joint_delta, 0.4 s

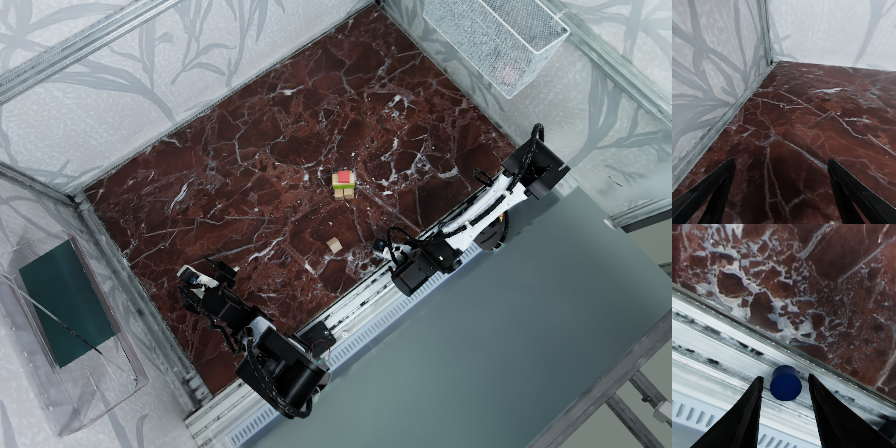R joints 94 85 42 -41 13 63, 21 -61 19, 21 11 -97, 51 -86 1, 44. L joints 17 77 7 47 0 0, 312 395 70, 88 26 -40, 29 -96 0, 92. Camera -10 188 1064, 21 -16 -96, -60 -80 0

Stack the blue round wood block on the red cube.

R498470495496498498473
